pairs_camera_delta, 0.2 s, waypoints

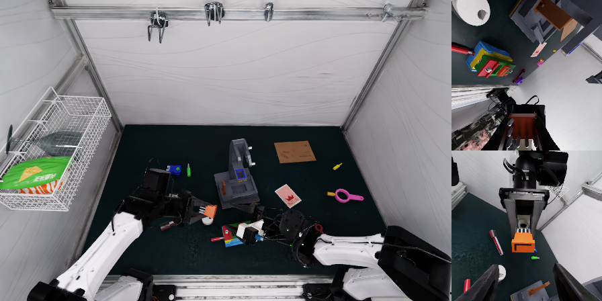R 19 201 722, -94 -24 24, 23 -97 -4, 63. L -66 185 748, 81 20 55, 24 -97 0, 31. Camera 877, 1 -64 -77

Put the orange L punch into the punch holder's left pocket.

R: position x=+0 y=+2 z=+3 rotation rx=-0.4 ry=+0.3 rz=-0.5 grip=+1 | L: position x=+9 y=-3 z=-7 rotation rx=+0.5 ry=+3.7 rz=-0.6 grip=-14
